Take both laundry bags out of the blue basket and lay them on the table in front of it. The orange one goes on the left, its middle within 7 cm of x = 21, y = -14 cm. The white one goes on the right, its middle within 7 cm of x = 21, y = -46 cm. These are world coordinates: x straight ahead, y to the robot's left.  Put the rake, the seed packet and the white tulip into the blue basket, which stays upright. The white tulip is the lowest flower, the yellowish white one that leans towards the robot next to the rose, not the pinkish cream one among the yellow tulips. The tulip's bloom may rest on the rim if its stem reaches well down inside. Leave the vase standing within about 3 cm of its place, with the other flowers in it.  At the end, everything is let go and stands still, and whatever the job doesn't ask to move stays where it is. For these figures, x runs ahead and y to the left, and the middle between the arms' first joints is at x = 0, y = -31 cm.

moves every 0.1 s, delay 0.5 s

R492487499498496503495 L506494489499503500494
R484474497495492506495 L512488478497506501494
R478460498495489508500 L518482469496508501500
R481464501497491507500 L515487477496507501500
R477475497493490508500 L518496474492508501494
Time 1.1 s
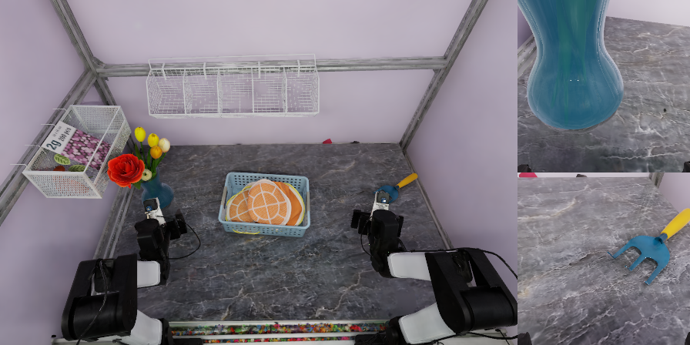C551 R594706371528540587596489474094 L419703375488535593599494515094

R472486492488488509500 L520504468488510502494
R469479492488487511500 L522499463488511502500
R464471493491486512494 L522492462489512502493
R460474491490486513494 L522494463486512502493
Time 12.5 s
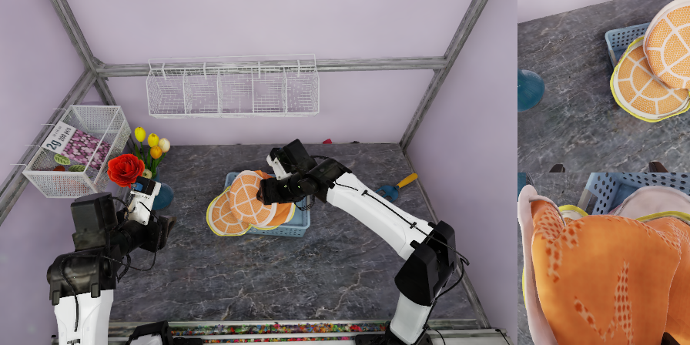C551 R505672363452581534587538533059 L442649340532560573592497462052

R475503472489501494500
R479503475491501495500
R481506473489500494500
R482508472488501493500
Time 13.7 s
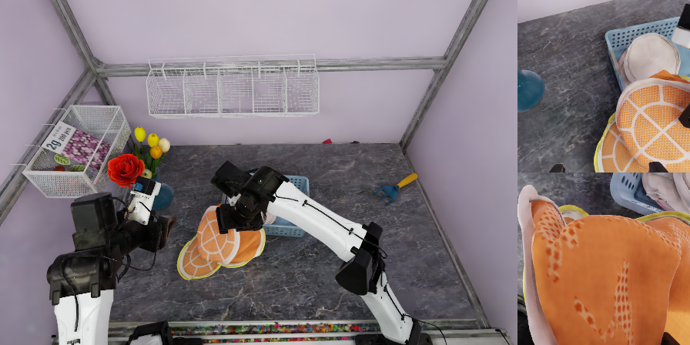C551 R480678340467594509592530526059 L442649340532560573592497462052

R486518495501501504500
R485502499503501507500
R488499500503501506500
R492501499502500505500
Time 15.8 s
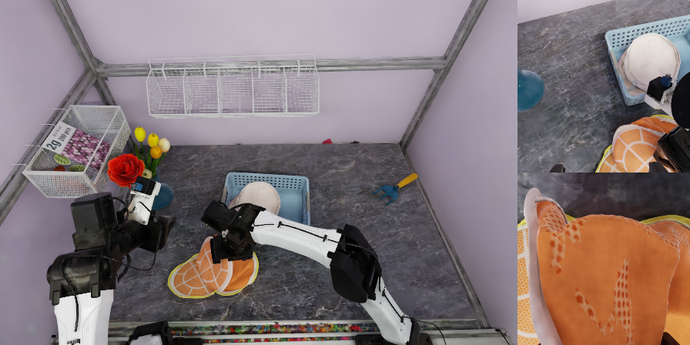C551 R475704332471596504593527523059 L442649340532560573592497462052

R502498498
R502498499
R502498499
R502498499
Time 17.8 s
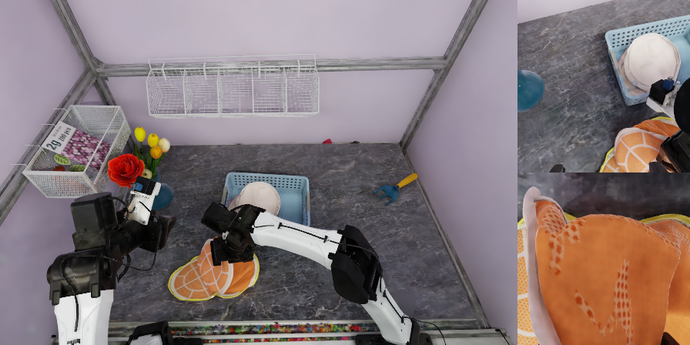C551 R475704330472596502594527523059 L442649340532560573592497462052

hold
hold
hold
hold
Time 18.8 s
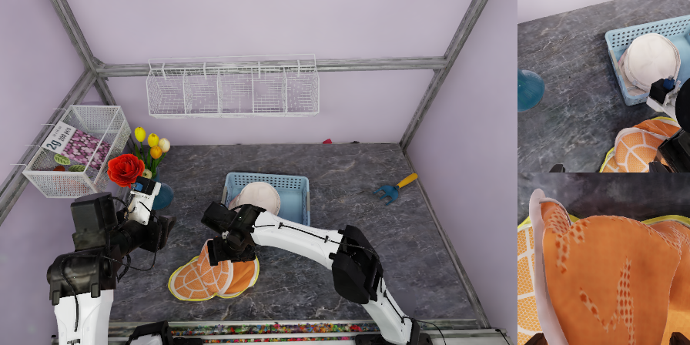C551 R475703330471596503593527523074 L442649340532560573593497462052

R521471503498499497500 L515511536495491502500
R517477503 L511508529496493501500
R520481508500498500505 L510510529496492501500
R525488513501497502505 L511509530497492501500
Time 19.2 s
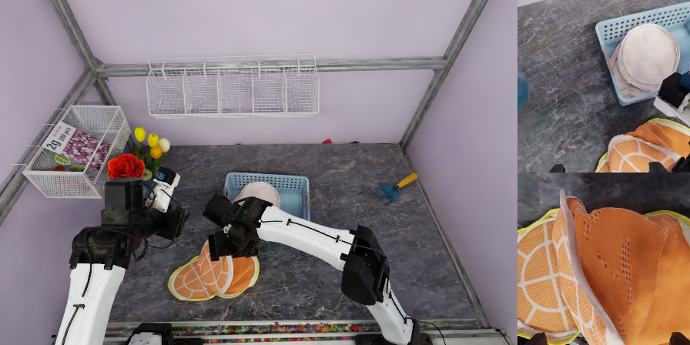C551 R477693330469595504593529523074 L448656349531568566592495461051

R530491519502497504500 L517512536495493502500
R522495517502497504500 L513512529496494501500
R517497520503496505500 L510515528495493502494
R516500523504495506500 L510515528495493502494
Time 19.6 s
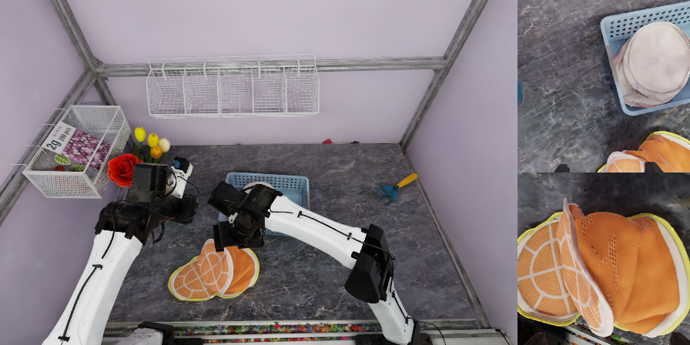C551 R481685333469595504593529523075 L452661358527573562594495466047

R520502525504495506500 L515517535494493502500
R516500521503496506500 L512516526495495502500
R515497524504495507500 L510519525494494502500
R515497524505494507500 L509519526494494502500
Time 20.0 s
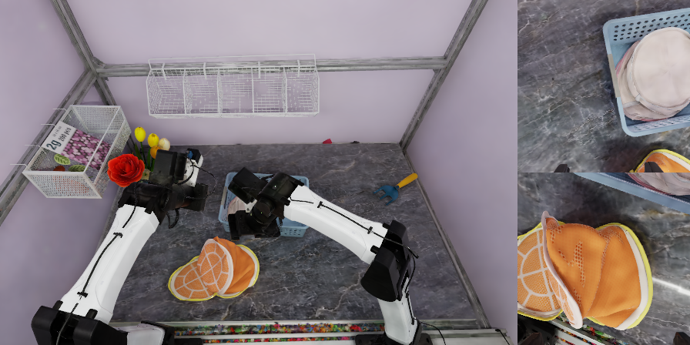C551 R491682339467594506592531522079 L457666368522577559596494471046

R519499525505494508500 L512522533493494502500
R514499520504495506500 L509523522493495502500
R514498522504495507500 L509525520492495503500
R514497523504494507500 L509524521492495503500
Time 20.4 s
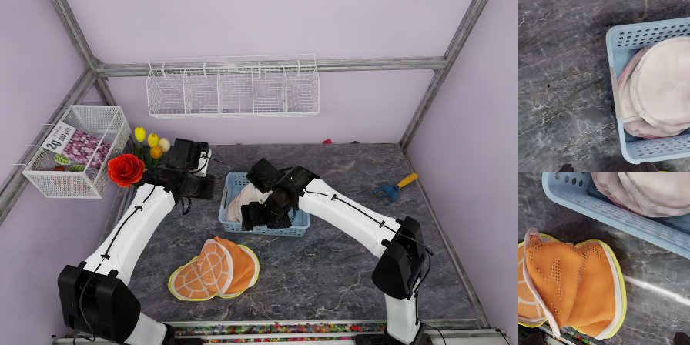C551 R498682346463593508591534524079 L460672377519581555597494476042

R518499525504494508500 L512526529491495503500
R515499520503495506500 L508526519491495503500
R515499521504495506500 L506531515489495504500
R516498522505494507500 L506533514489495504500
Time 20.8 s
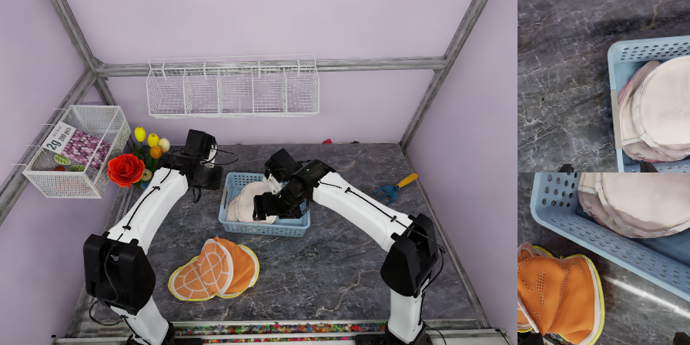C551 R505682354458590510589538526079 L463677387516584552598494480042

R517498524505494508500 L509533519490495504500
R522499527504494508500 L506541513491496504500
R520500527504494508500 L503542504492498504500
R515501524504494507500 L500537500493498503500
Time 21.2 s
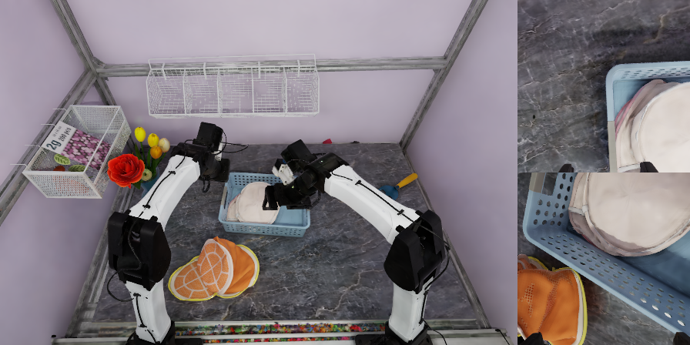C551 R512682362453588512586542528079 L466683397513586549598494484042

R507502519503494506500 L500530500496499503500
R503504517502494506500 L500531500496499503500
R501507517501494505500 L499533499496499503500
R501509516500495504500 L499533499495499503500
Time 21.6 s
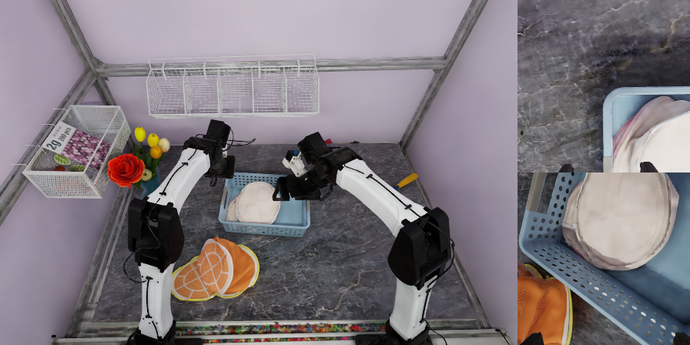C551 R520681370448584515583546532079 L468692405511589544599494487042

R502510515500496504500 L498532498495499503500
R502510512499496503500 L498529498495499503500
R501509511499497503500 L498527497496499503500
R500510511499497503500 L498527497496499503500
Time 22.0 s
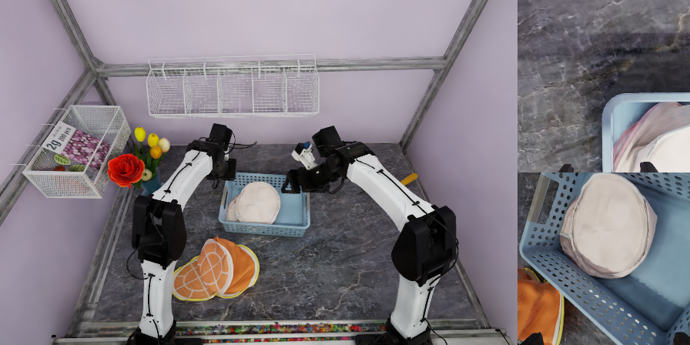C551 R525679375444581517580548536079 L469696406511589544599494488042

R501511510498497503500 L498528496495499503500
R500511510498497503500 L497526496495499503500
R498511508498497503500 L497524495495499503500
R496511505497497502500 L497521494495499503500
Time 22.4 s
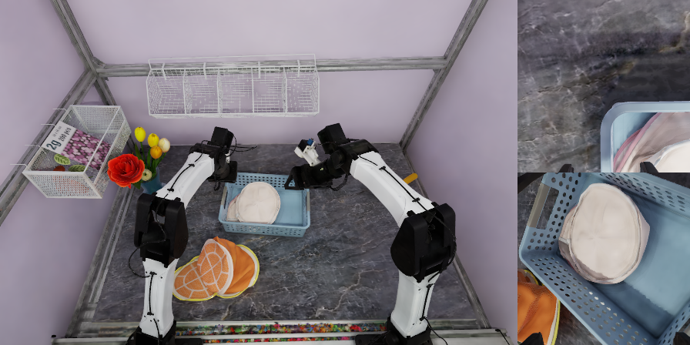C551 R528679378441579518578549538079 L469700407511589544599494488042

R495510504497498502500 L497520493495499503500
R495510504497498502500 L497520493495499503500
R495511504497498502500 L497520492495499503500
R496510503497498501500 L497518493495499503500
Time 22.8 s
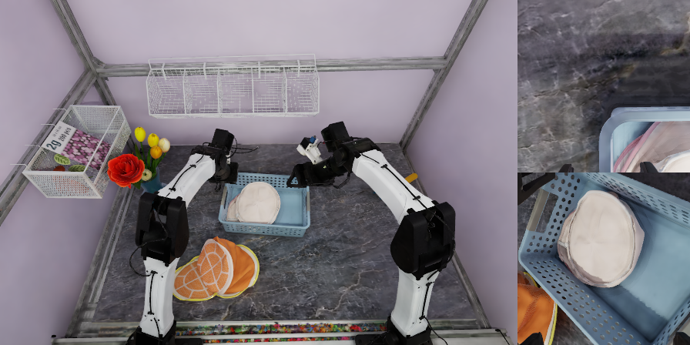C551 R529679380440578519577550539079 L470703408511589544599494488042

R498506502 L498512495496499502500
L498504497
R500498499 L499499498
L500497499
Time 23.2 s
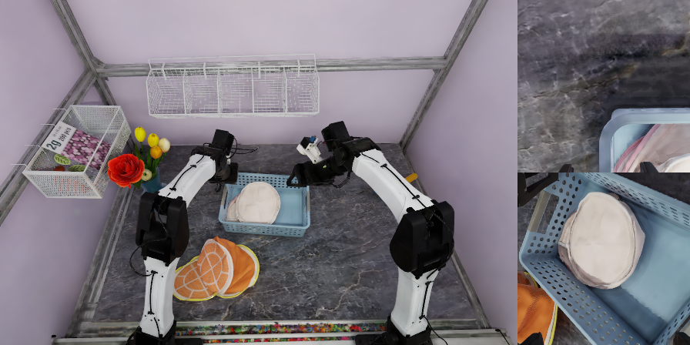C551 R529680381439577518576551540079 L469704408510589543599495488042

L500497499
L501496500
L501496501
L501496501
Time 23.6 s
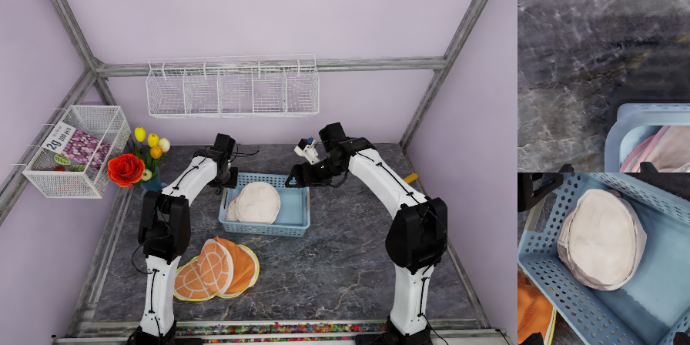C551 R528682382438577515576552540079 L468709407508591540599496489042

L501496502
L501496502
L501496502
L501496502
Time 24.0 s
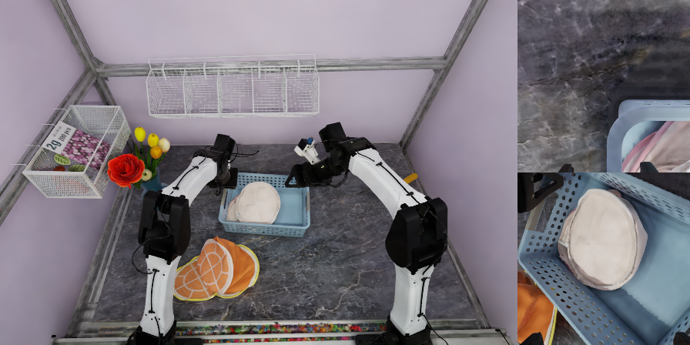C551 R528682382438577515575552539079 L468709406508592539599496489042

L501497501
L501498501
hold
hold
hold
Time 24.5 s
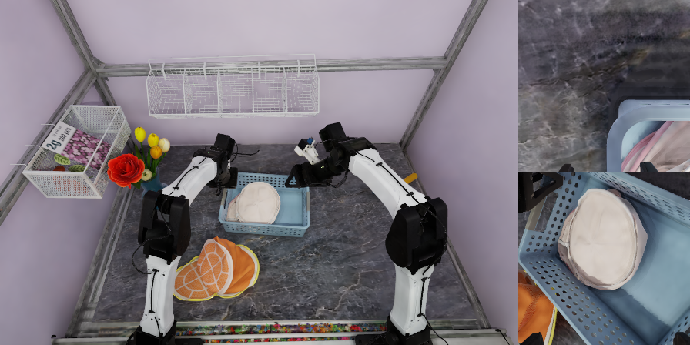C551 R528682382438577515575552539079 L468709406508592539599496489042

hold
R492512501500500498500 L503499499500500500492
R484525502499501496500 L505500499500500500492
R483528504499501496500 L505500499500500500484
R477534506499501495500 L503500499500500500484
R475542509499502494500 L501501499500500500484
R480542509498502493500 L500502499500500500486
R479546509497502493500 L499501500500500500489
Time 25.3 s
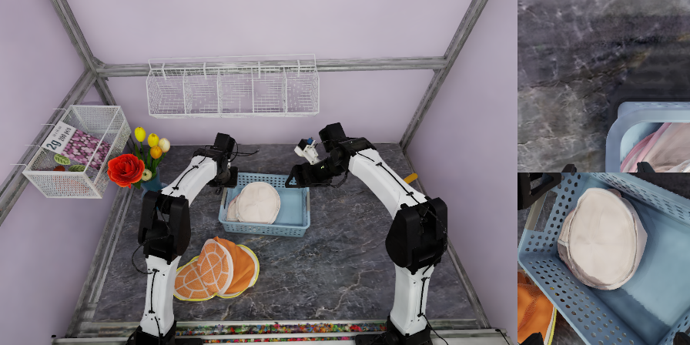C551 R528683381439578515576552539079 L469708407508591540599496489036

R479544510498503493500 L499501500500500500492
R480538510499503494500 L500502499500500500493
R484535510500503495500 L500502499500500500495
R489531509501502496500 L500502499500500500495
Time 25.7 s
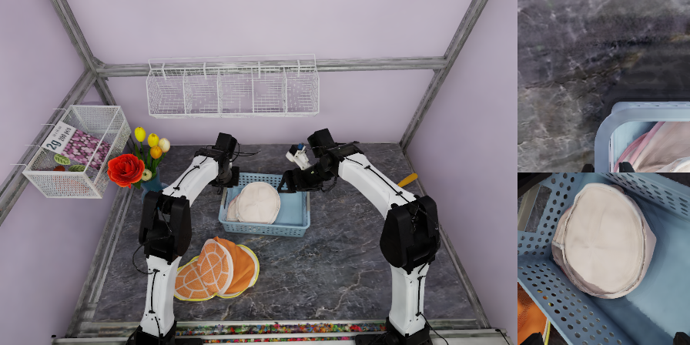C551 R522690381441580514577549540079 L470708407508591540599496489013

R493528510501502496500
R494528507500502496500
R494529504499502496500
R494527503499501496500
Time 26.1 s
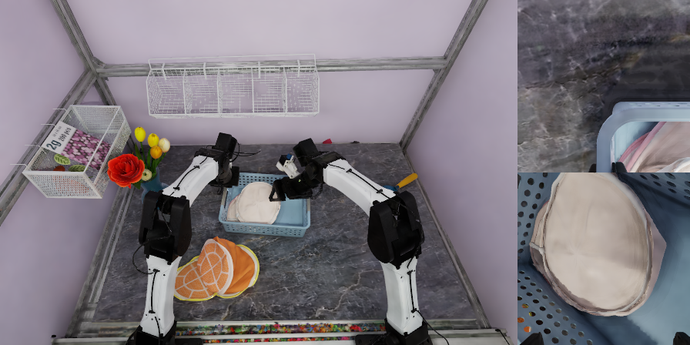C551 R516701381446584511580546539079 L470708407508591540599496489008

R494526502499501497500
R495522502499501497500
R495522502
R494523502499501499500
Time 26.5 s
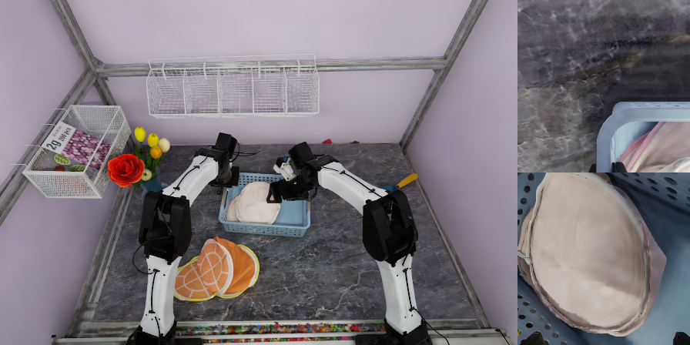C551 R515705383448585513581544539079 L470708407508591540599496489008

R494524501
R495522500
R495519500
R494516501
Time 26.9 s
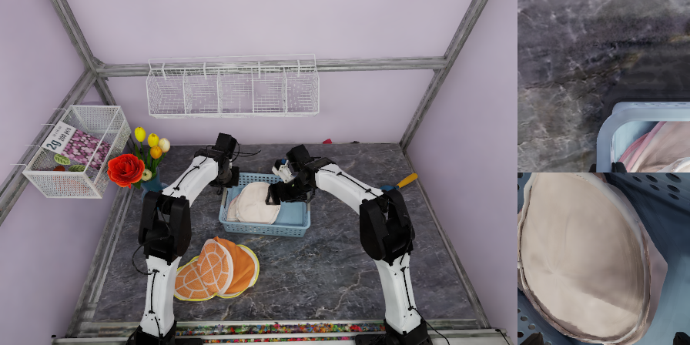C551 R514708383449585513582543539079 L470708407509591540599496489008

R495515500
R495516500
R496514499
R498509500
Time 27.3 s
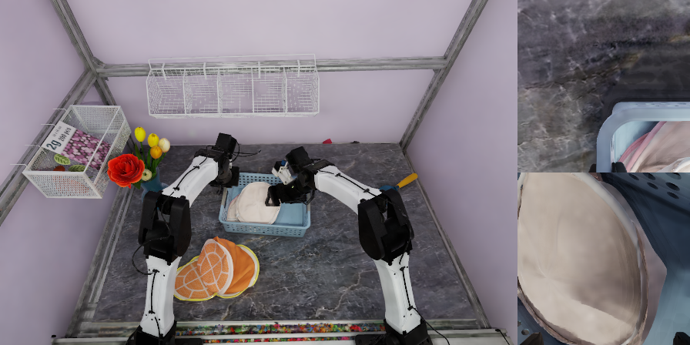C551 R514710384449585513582543539079 L470708407509591541599496489008

R500502501
hold
hold
hold
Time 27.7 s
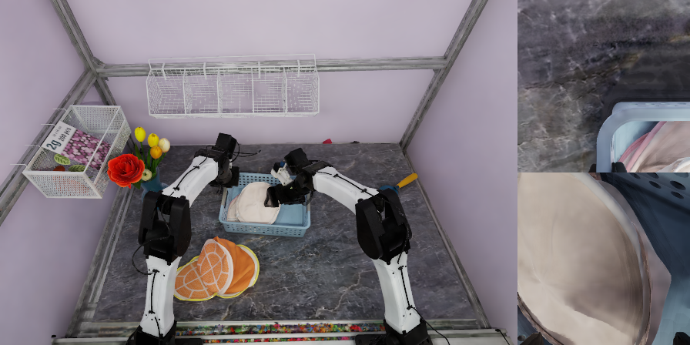C551 R513713384449585513582543538079 L470708407509591541599496489008

hold
R494499502501500502500
R488498504502500504500
R483498505502500507500
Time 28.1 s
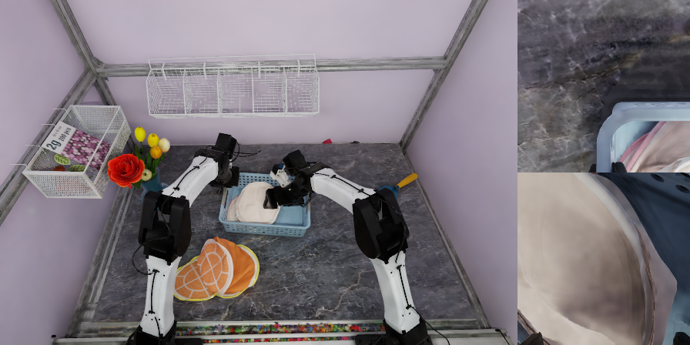C551 R513715383450586512582542538079 L470708407509591541599496489008

R478499505502500509500
R477499504502499511500
R477499503502499512500
R484498501501498513500
R490497501500497513500
R495493501499496515492
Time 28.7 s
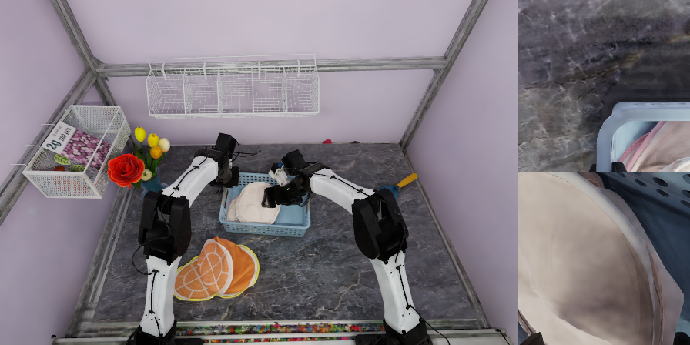C551 R510714385448584515582544538079 L470708407509591541599496489008

R499488502498495518492
R499483502497494519486
R498479502497493519490
R495475501497492519485
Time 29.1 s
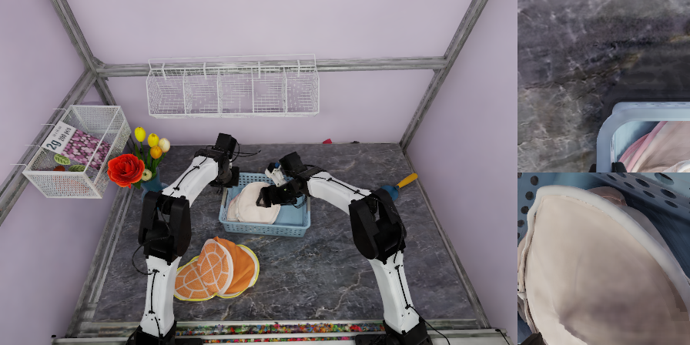C551 R506715386441579517578550539079 L470708407509591541599496489008

R493473501497492518490
R490471503498492518486
R489469502498492518490
R489471501497492519485
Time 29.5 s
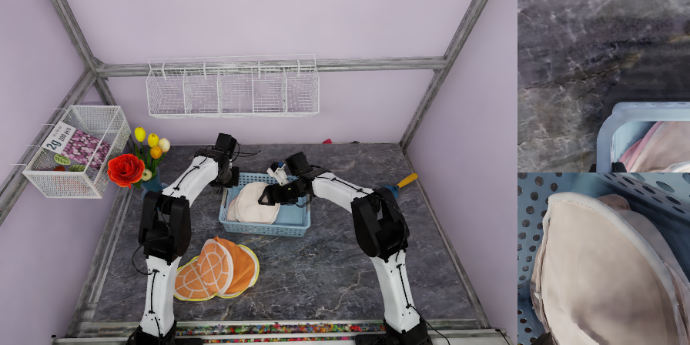C551 R506713386431571513569561539065 L470708407509591541599496489008

R490473500496493519490
R493480501496494515484
R496486502498496511484
R497488502500497507484
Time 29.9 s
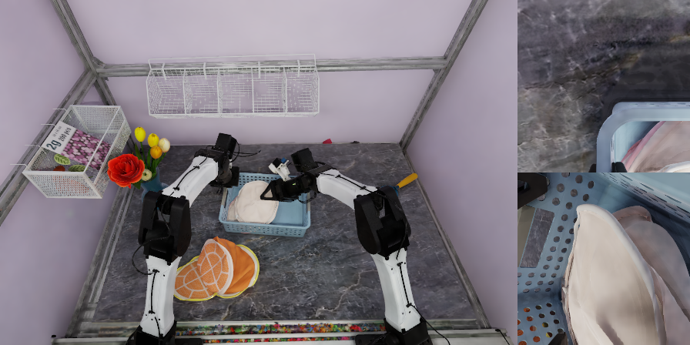C551 R505708387421561507558571539046 L470708407509591541599496489008

R497489501500497505486
R498490501501497505489
R500493502501499503490
R502499502500500501491
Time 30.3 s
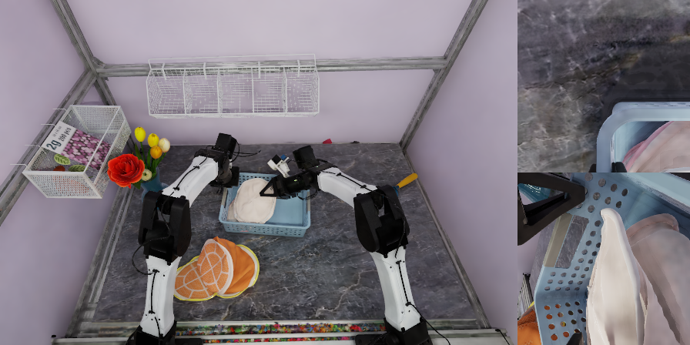C551 R503704388414551501547580538025 L470708407509591541599496489008

R501499501500499501495
R501499501500499501495
R500490501500499501489 L499501500499500500490
R500480500500500500489
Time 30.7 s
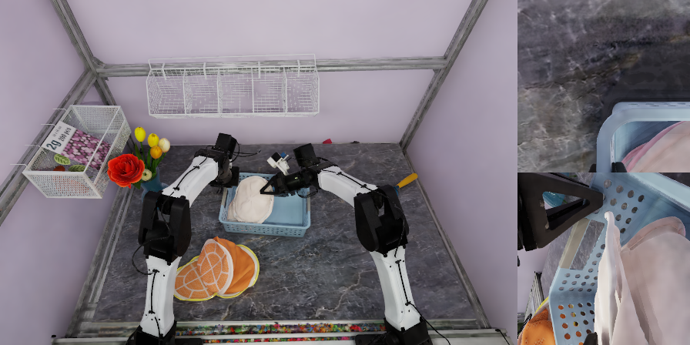C551 R502701388411546500543582539011 L470708407509591541599496489008

R501472500501500500489
R501466499
R504464499
R507463498
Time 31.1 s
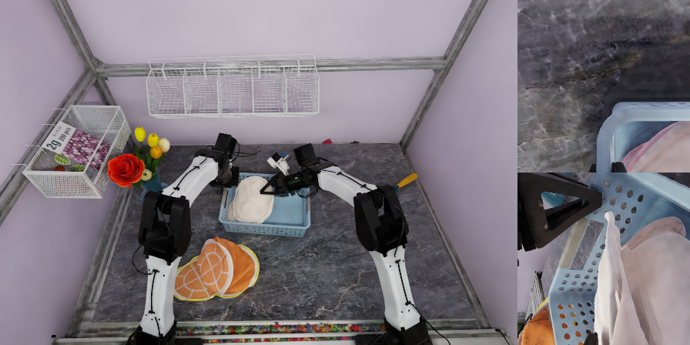C551 R502702388411546499542582538011 L470708407509591541599496489008

R510462497503500501490
R513462496503499501490
R517458496504499502490
R520454495504500502490
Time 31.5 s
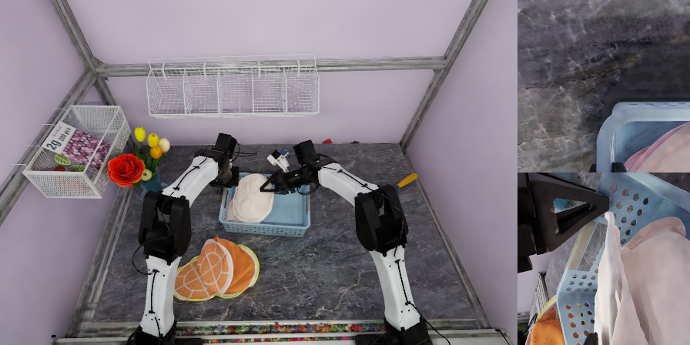C551 R502698388411546498543583537011 L470708407509591541599496489008

R523451494504500502490 L498500501
R527445494504500502490 L495500501
R530436492504504502490 L492500501501500503493
R533429489504509502490 L489500501501500504493
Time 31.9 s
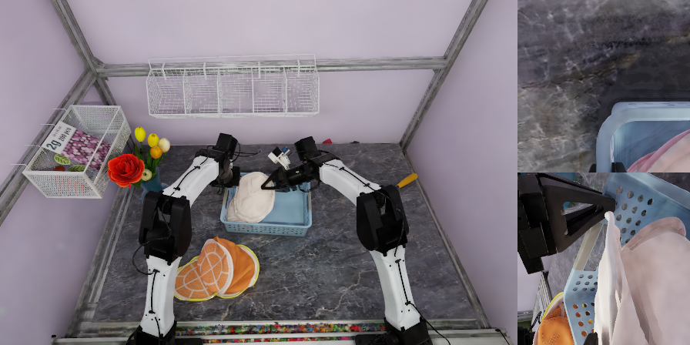C551 R503695388412547498543583536011 L471708407509591541599495489008

R532428487505512502490 L489500501500500504493
R526443475504509501490 L493500499500500504517
R523463468503507501490 L497500499500500503517
R524480467501505500490 L500500499500500502514
